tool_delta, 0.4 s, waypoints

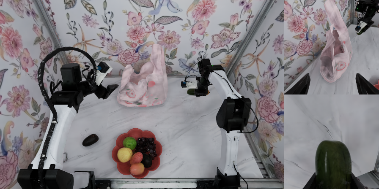R 343 752 640, 4 96 26, 15 -27 95, 48. L -140 511 502, 63 36 69, 65 25 -72, 77. Camera 868, 0 77 64, 100 0 0

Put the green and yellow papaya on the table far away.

R458550513491501498493 L526494500504510503501
